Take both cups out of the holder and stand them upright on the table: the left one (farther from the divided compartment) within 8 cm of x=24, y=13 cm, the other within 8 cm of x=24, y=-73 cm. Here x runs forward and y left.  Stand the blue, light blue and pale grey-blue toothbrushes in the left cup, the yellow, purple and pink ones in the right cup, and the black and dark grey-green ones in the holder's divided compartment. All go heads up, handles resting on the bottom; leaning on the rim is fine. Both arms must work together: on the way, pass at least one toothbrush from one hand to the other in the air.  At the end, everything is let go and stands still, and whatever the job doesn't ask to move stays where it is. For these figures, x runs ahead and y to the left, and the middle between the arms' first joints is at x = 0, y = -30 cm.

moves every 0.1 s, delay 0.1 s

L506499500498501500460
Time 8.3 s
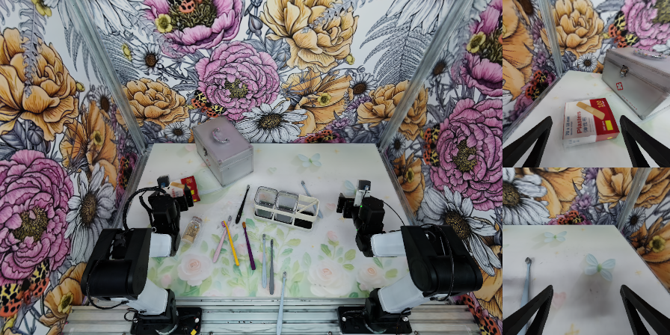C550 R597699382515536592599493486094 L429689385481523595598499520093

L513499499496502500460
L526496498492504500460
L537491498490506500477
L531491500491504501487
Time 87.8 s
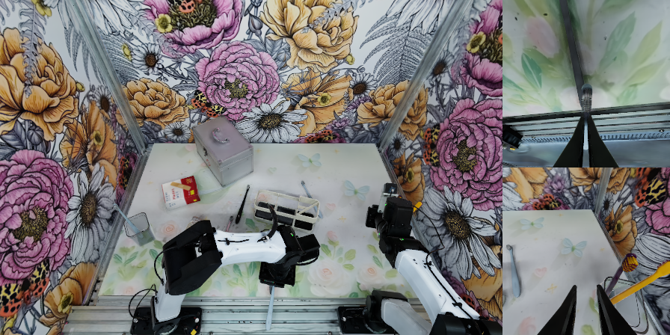C550 R609688363530555578595486474029 L517713309494599489598504482005

R484504506488494505500 L475476524513493500495
R483505504488494505500 L476476525513493499495
R482506504487493505500 L473477525514493500495
R479506508485492506500 L464474528516491500495
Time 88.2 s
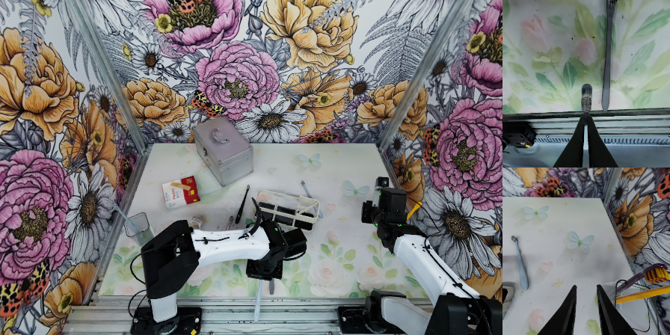C550 R605690366524565572597486481029 L507708314492600499599507487005

R484503505489493505500 L474476524514493499495
R483504504488493505500 L474475525514493499495
R481505504487492506500 L471476526514493500495
R477506508485491506500 L463475528516492501495
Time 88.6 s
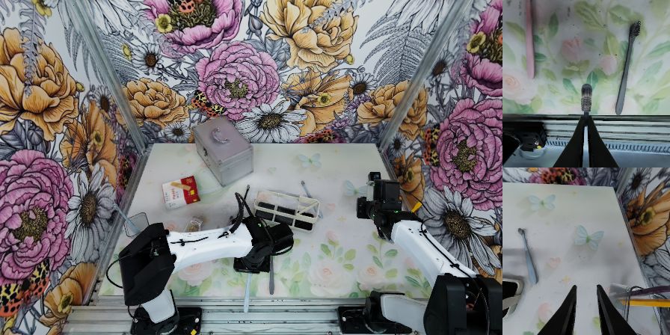C550 R601692369517574565599488488029 L498703319492599509599509493005

R482504504488493505500 L472477523514494500495
R482505501487493505500 L472476523514494501495
R482506501486492505500 L470476525515494501495
R478506505484491506500 L462474528516493501495
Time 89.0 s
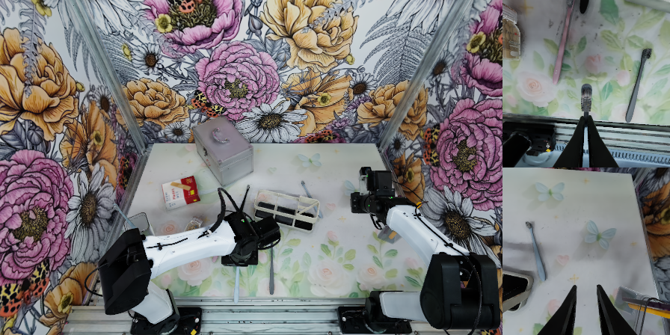C550 R596693373510581558599491495029 L489698324490598518600510501005

R483504502487493505500 L471477522514495501495
R482505500487492505500 L471476522514496501495
R481505499485491505500 L469477524515495502495
R477506503483490506500 L460474527516494502495
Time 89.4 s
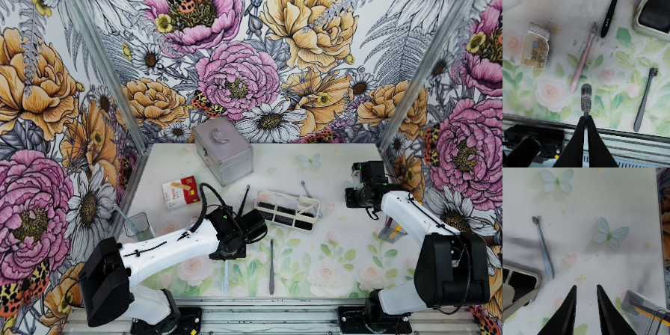C550 R591695376504587549600494501029 L480694329488596527599510507005

R482504500486492505500 L470477523514495501495
R482505497486492505500 L471476522514496502495
R481506496484491506500 L469476523515496503495
R478506501483489506500 L461473526517494503495
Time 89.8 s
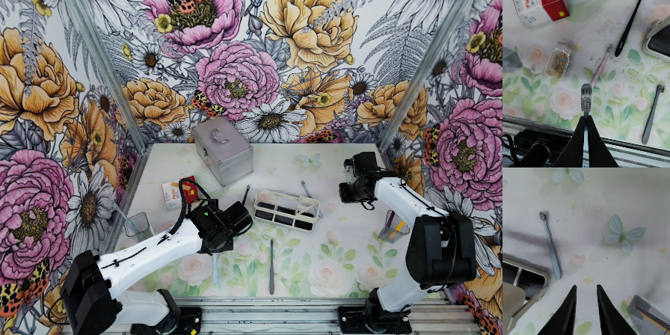C550 R586696380498592539600499507029 L471689334485592535599511513005

R482505497486491505500 L471476522515495501495
R482505494485491505500 L472475524516496501495
R481505493483491506500 L470475525516496502495
R478505499481490506500 L463471528518494502495
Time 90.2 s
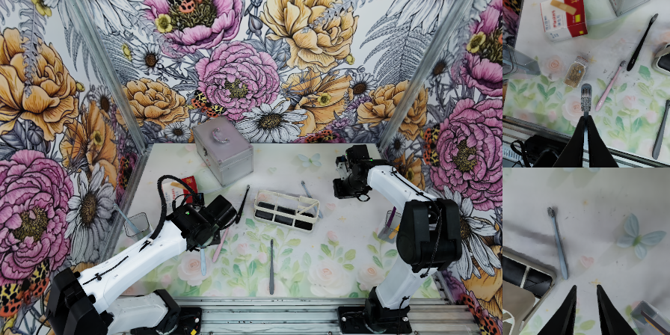C550 R582698383493595529599503514029 L461685338481589542597512519005

R482505494484491506500 L474473524516496501495
R482505490483491506500 L474473525517496502495
R482504490482491506500 L471473526517496502495
R478504496481490507500 L463469529519494502495
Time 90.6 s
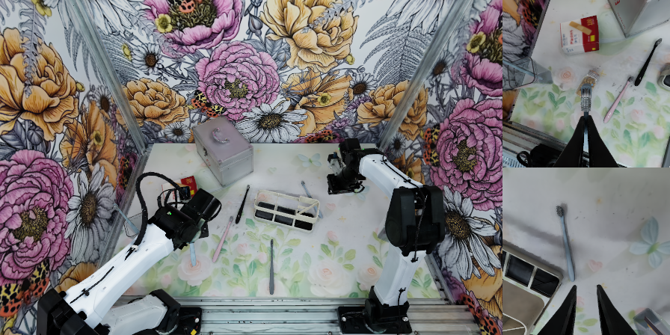C550 R577700387488598518598508520029 L451681343478584549596511525005

R482505491484492506500 L473471524517496502495
R484505486483492506500 L474470525518497502495
R484503485482492505500 L471470526518496502495
R482502492482491506500 L462466529520494502495
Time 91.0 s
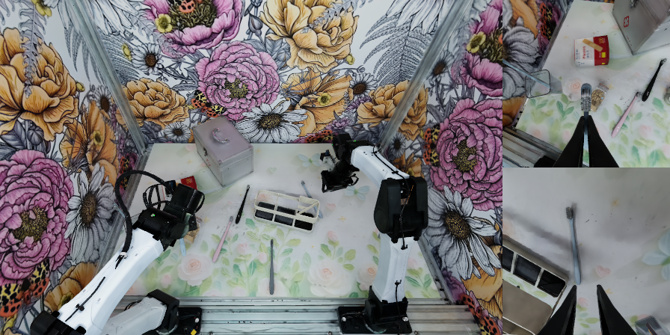C550 R573702390484598507596514524029 L442677348473579555594510531005

R485502488484493505500 L475469525518497501495
R491501480486495504500 L478468526518498501495
R495498477489497504500 L476467526519498501495
R496496482491497504500 L470465527520497501495
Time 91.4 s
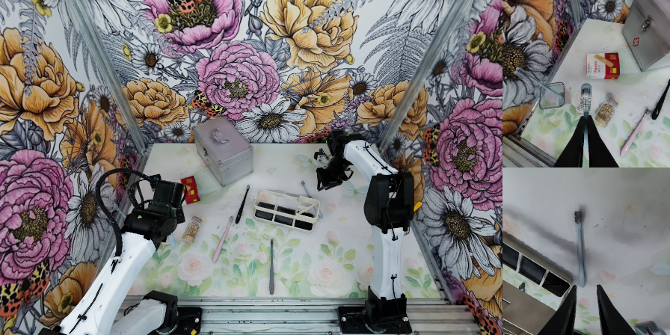C550 R569704392482598499594518528029 L432673352468573561592509538005

R496496484492497503500 L476466524519498501495
R497496485493498503500 L482467523518499501495
R498498487494498503500 L485468522517500501495
R499500490495499502500 L485470520516499500495
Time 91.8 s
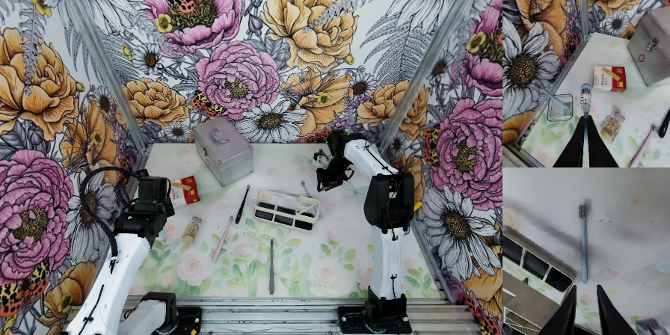C550 R568703390480598496594520529029 L424670357464567565590507542005

R500500493496500501500 L487471518515499500495
R501500497 L489473516514499501495
L490474515513499501495
L490474514513499501495
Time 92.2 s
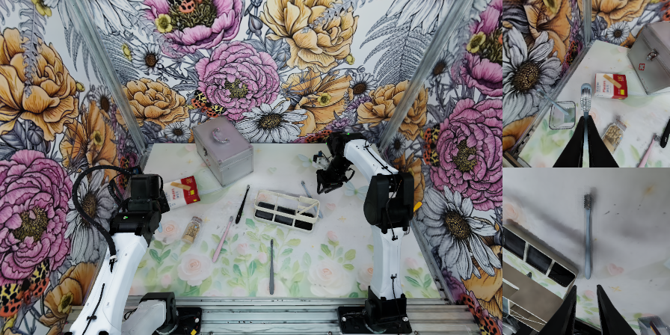C550 R568702388479597491593523529029 L421668359464564568590505544005

L489474514513499501495
L489474514513499501495
L492475513512499501495
L494476511512500501495
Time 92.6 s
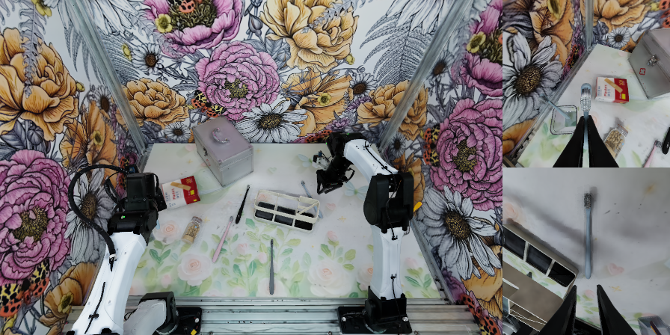C550 R568702388479597491593523529029 L418667360463562569589504545005

L496477510511500501495
L496477509511499501495
L496477508511499501495
L496477508511499501495
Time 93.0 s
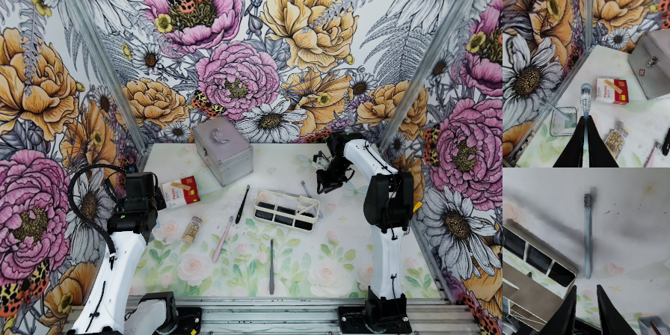C550 R568702388479597491593523529029 L418666361463561570590503544005

L496479507510499501495
L497482505508499501495
L499488504505500500495
L499493502
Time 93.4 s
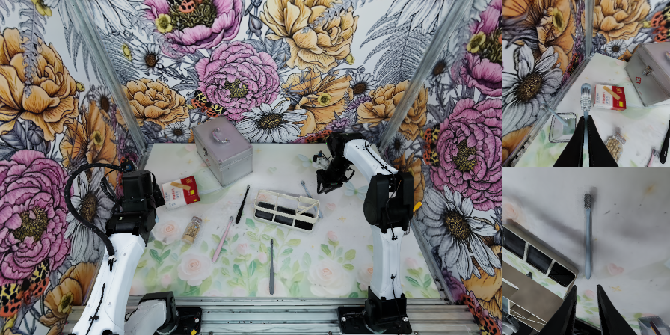C550 R568702388479597491593523529029 L417662363462556574589501545005

L499495501
L500496501
L501496501
L501497500
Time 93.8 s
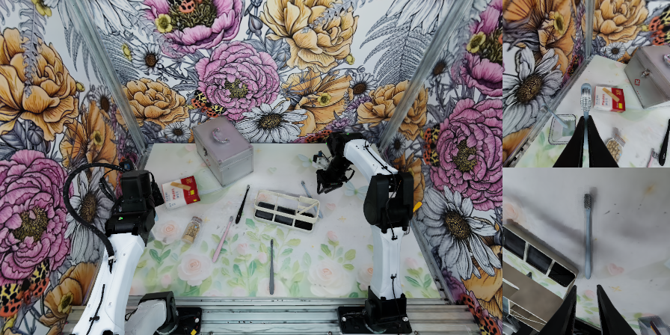C550 R568702388479597491593523529029 L417661363462555575589500545005

hold
hold
hold
R499504499 L495501500499500502495
R498507499 L490501500500500503495
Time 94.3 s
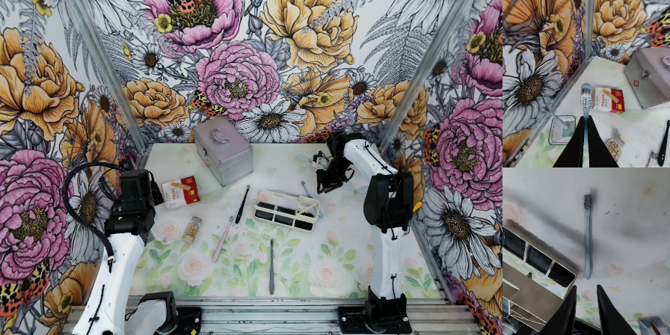C550 R568702388479597492593523529029 L417661363462554575589500545005

R497517497 L476500502501500506495
R496526494 L465500503502501508495
R494533492 L463507504502502510495
R491535495 L468517505500503510495
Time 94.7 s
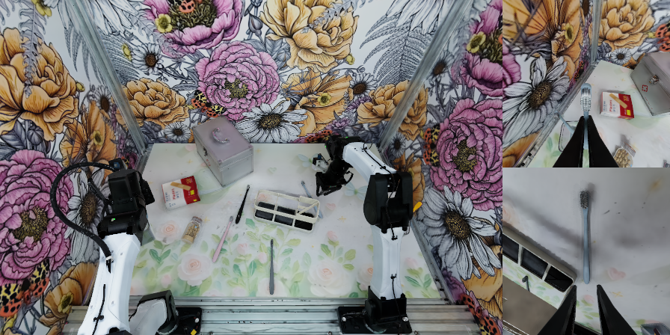C550 R568707387479597491593523528029 L408659363457550575587503548005

R491533498 L483529506499505507495
R492530500 L492534505500505505495
R494525500 L501538503501504503495
R496521499 L503540502501503502495
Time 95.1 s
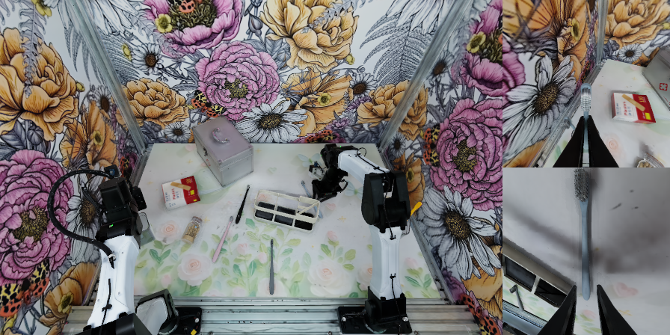C550 R566717386479597491593523528029 L402667363455549575588510547005

R497514498 L504538502
R497509497 L505533503503501501495
R497506495 L504527503503500501495
R497505494 L503522503
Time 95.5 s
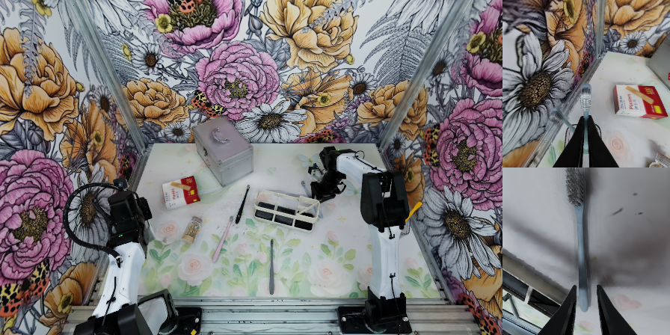C550 R566720387479597493593522528029 L402679362456549575588511545005

R498504494 L503519503
R499501497 L502518502
R500501498 L502518500
L501515499
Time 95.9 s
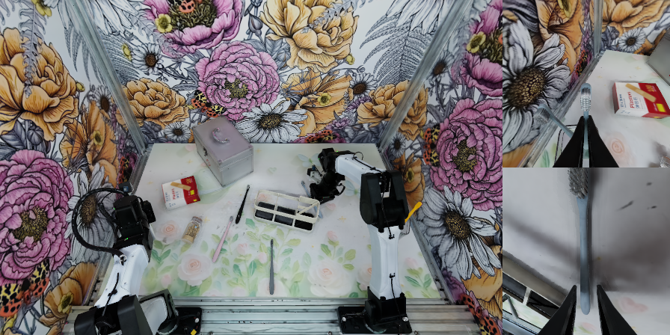C550 R565721386479597492593523528029 L403684363456548576589510544005

L501514498
L501515498
L501517498
L501519497
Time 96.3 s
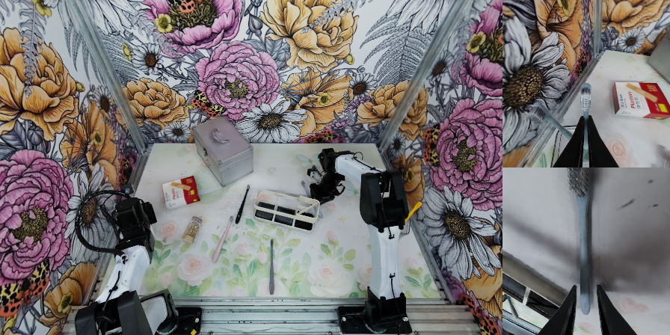C550 R565721386479597492593523528029 L403686364456546577589510544005

L501516497
L501512497
L501509497500499500517
L501509497499499500517
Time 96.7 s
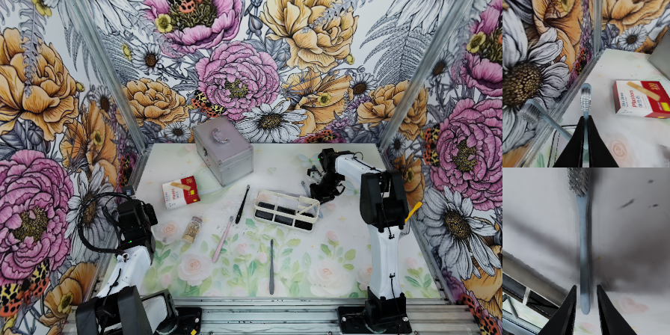C550 R565721386479597492593523528029 L403688364456546577589510544006

L501510496499499499514
L501510497
L501506498
L500503499
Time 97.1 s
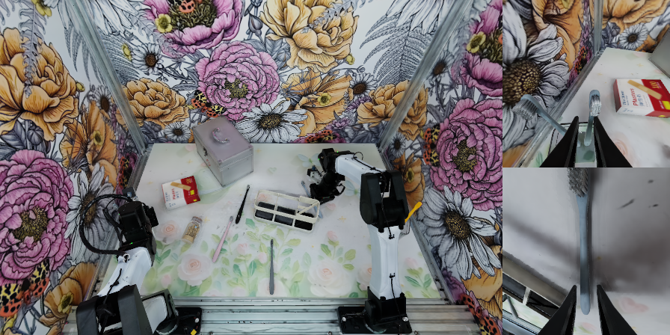C550 R565721386479597492593523528029 L403690363456547577589510545020

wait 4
R499501499
R499502499
R499502499
R499501499
R498502499500500500471
R498502499500500500471
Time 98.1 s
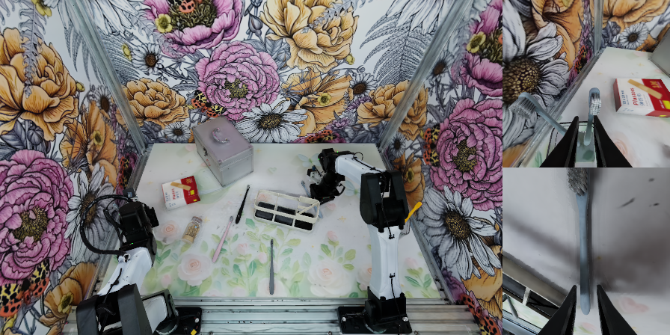C550 R565722386479597491593523528021 L404690363456547577589510545020

R498501501501500500488
R499500500501500500488
R499500500501500500488
hold
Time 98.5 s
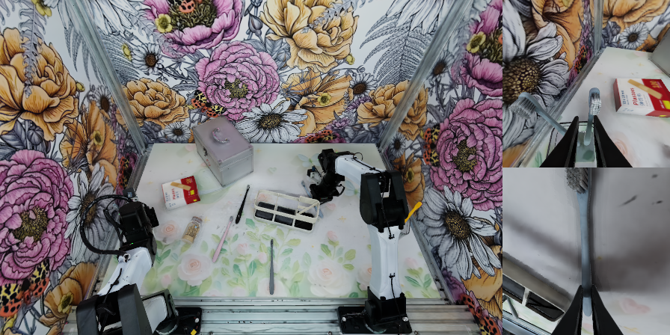C550 R565722386479597492593523528013 L404690363456547577589510545020

R500498501
R501496502
R502491503 L502498497
R505487505 L504495494
R507476505501498502490 L508487487499500500523
R508467505502497503490 L512482481499500500523
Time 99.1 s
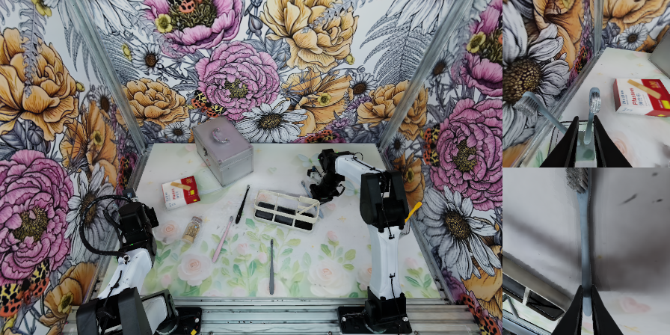C550 R565721386479597491593523528013 L404689362456546577589510545026

R507457500505494507490 L516482479498502498512
R507448494506493510490 L518485481497503496500
R506444493508492511490 L516490485495504495500
R504440489509491513490 L519490490496507493500
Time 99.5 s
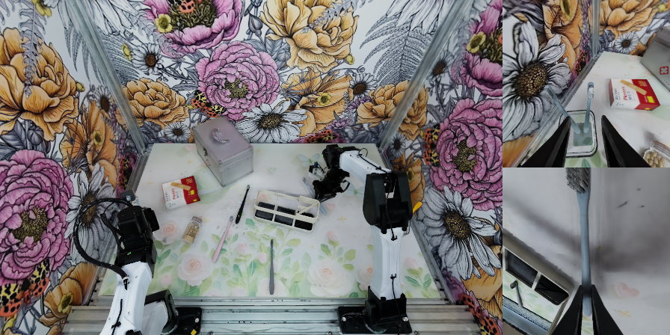C550 R566713385475596492591526532013 L408682356457545578590509544042

R502443485508490514490 L522491494497510491500
R502444482507489515490 L525490496498513489500
R501456486506491512490 L520492498498511491500
R495455485507491514490 L524490499499513490500
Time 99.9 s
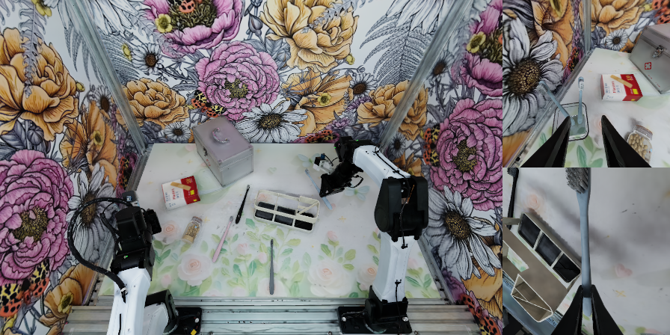C550 R567699382465593496585534541013 L414680354467550580593504536042

R488453483508490516490 L526489498499514488500
R487453483508490516490 L526486498500514488500
R478455482508491517490 L528484499500515488500
R469461481507491519490 L530485498500516487500
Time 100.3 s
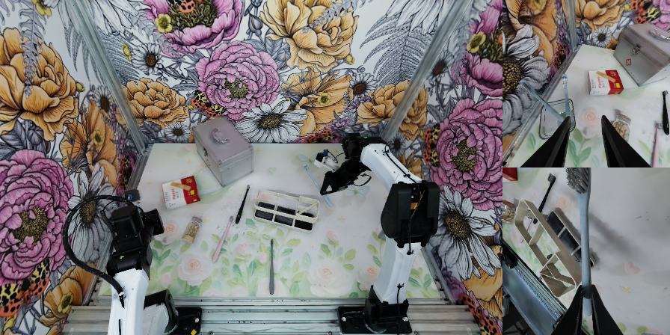C550 R564690379454589498576541550013 L420678353482553583597495525042

R464467480506491519490 L530485498500517487500
R457470481507491520490 L531484497501517487500
R453470484508492520490 L533484497501517488500
R452470487509493521490 L535484497501517488500
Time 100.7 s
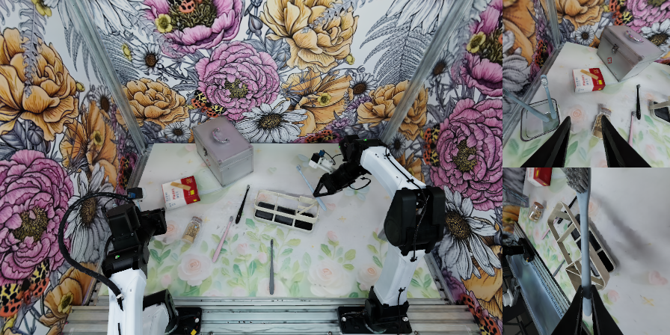C550 R554685372441581495566551555013 L427676353499554584598484511042

R464472494509496517490 L528485497501514491500
R464474495509496517490 L530484498501513491500
R462475495510496517490 L534483498501514491500
R455475492510494519490 L539481498501515490500
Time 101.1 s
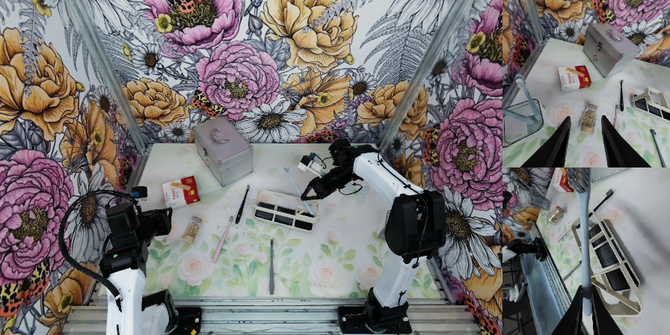C550 R543682367432573493555558560013 L435674352514554583597475500042

R464475495510495516490 L530483498501512492500
R464475497511496517490 L533483498501510492500
R462477497512496517490 L538482498500510492500
R455479494513494518490 L544480498500511491500
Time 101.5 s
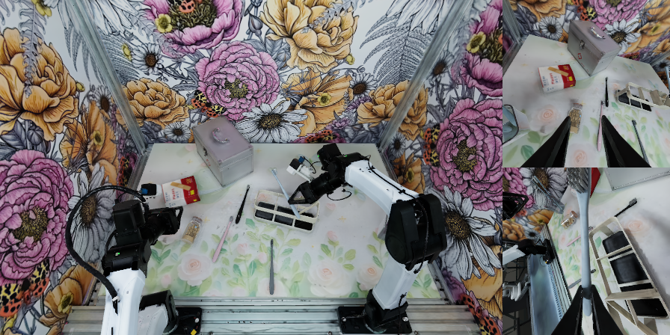C550 R531682363424565492545561565013 L445671352528553580594468488042

R462477498512495516490 L530481499501506493500
R462476500513495517490 L527481500501504493500
R461475500513495518490 L531480501501505493500
R455476496514494519490 L538475502502507492500
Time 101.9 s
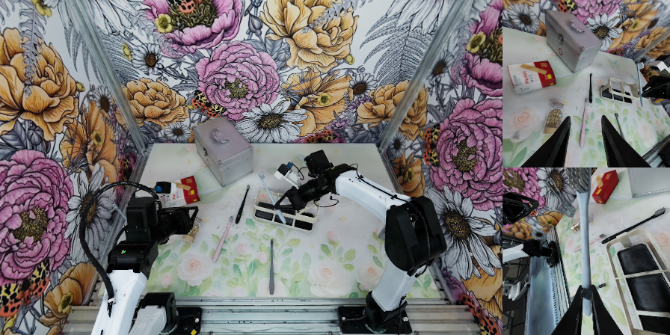C550 R520683360419557491535562570013 L457669350540552576590461479042

R463474498512494517490 L528476505503505493500
R463473499512495518490 L525478507503504493500
R461473500512495520490 L526479509503504493500
R456478496512493520490 L532477509504506493500
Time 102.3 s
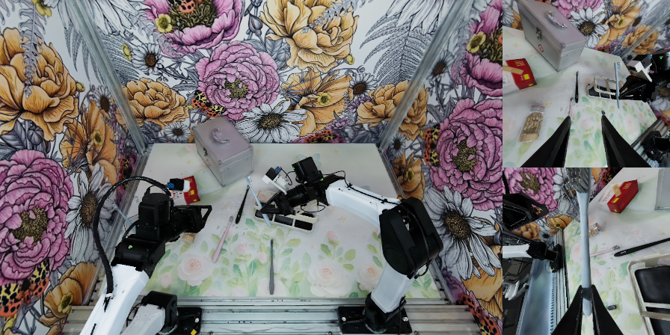C550 R508683356413548489524561576013 L467666350550550571585455472042

R462478496511494518490 L525477509505505494500
R462481499510494518490 L521480513505502494500
R464484499509495518490 L519484516505501495500
R463485498509494517490 L521486517505502496500
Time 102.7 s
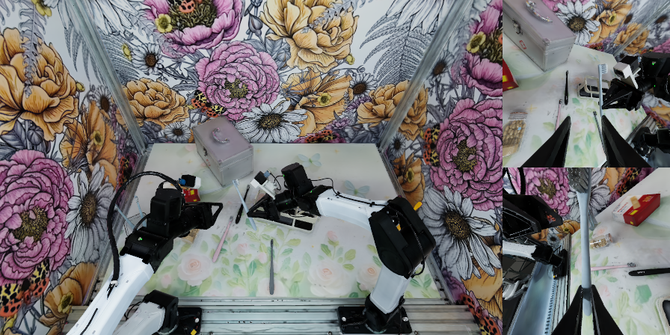C550 R497682353408538486512559580013 L476665351556549567581451468042

R471484498508495515490 L514486515505501497500
R483480503508497512490 L512487516506500497500
R493480506507499509490 L511486516506499497500
R496482506506499507490 L513488517506499498500
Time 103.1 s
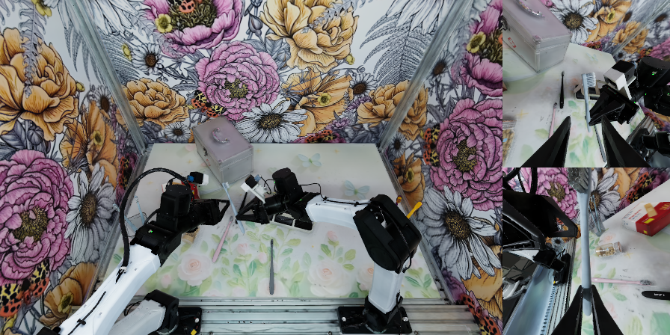C550 R489683351406530484504557582013 L480667355558548566580449467042

R498485504505499506490 L511491515505499498500
R498486504505499505490 L509490514505499498500
R498487504505499505490 L507489512505499498500
R499489503504499504490 L507491511504500499500
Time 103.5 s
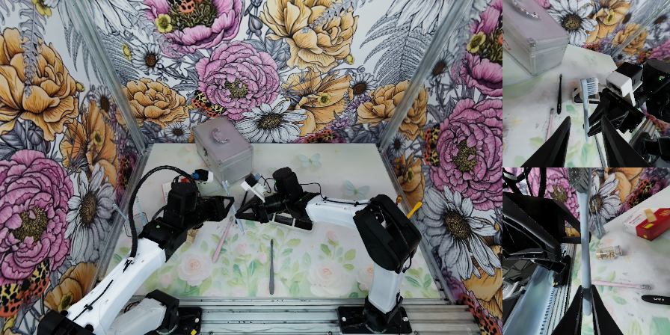C550 R489681351405528484503556583013 L483668359558547566580449467042

R499491503503499503490 L508492511504500499500
R499493502 L508492511504500499500
R499495502 L507489508504500499500
R499495502 L504488506504500499500
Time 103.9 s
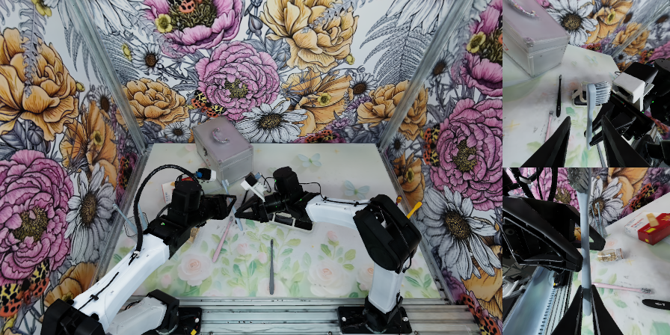C550 R488680351405526483500555584013 L484670361558548566580450467042

R499496502 L503487505504500498500
R499497502 L503487505504500498500
L503487504504500499500
L503488504503500499500
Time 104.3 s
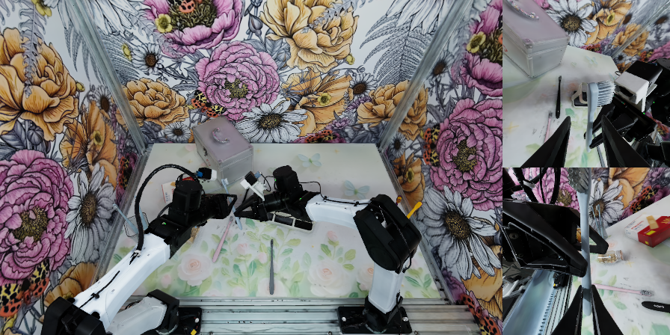C550 R488678351405525483500554584013 L485669361558547567580449467042

L503489504503500499460
L502491503502500499460
L501496501501500500478
L501497500501500500495
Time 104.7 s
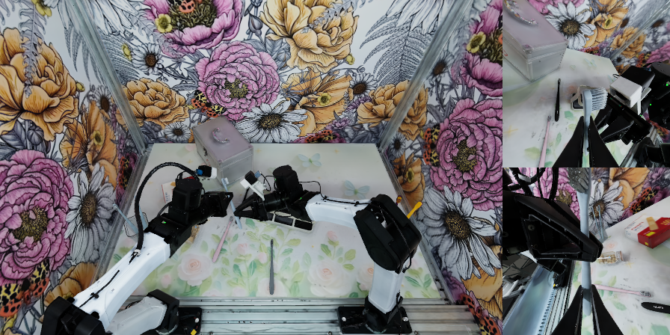C550 R488678352405525483499553585013 L485667362558545568579450466006

L501497500501500500495
L501498500501501500495
L501498500
L500498500
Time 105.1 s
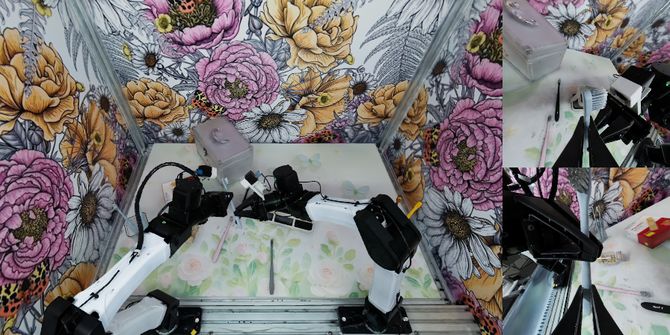C550 R488678352405525483499553585013 L485667362558545568580450466006

hold
hold
R501502499
R501502500
R501502500
hold
R501502499 L501499500
R501502499 L502499500
R501502499 L502499499
L501499500
L501499500
hold
L501499499
L501498500
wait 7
R500501500500500500522
R500501500500500500522
R500500500500500500517
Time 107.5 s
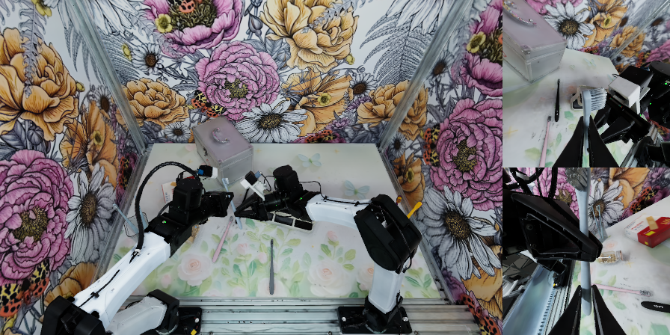C550 R488679351405526483500554584025 L486666362559544568579450464006

R498496502 L497507499498498501495
R497494503502500502500 L495513498496497502495
R498494503502500502500 L495513498496497502495
R503493504502500502500 L495513498496497502495
